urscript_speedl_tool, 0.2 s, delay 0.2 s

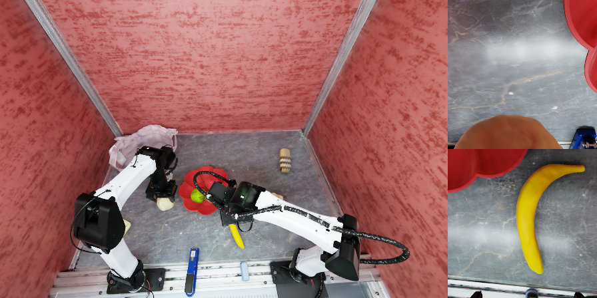R 43 690 230, -2 99 17, 99 0 16, 57. L -242 737 312, 1 97 -25, 100 -1 -2, 63. Camera 865, 0 78 62, 100 0 0

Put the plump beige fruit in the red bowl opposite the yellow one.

speedl(in_tool([0.000, 0.000, 0.000, 0.00, 0.00, 0.00]), a=5) # right
rq_move(106) # right
speedl(in_tool([0.175, 0.216, -0.028, -0.54, 0.05, -1.12]), a=5) # left
rq_move(196) # left
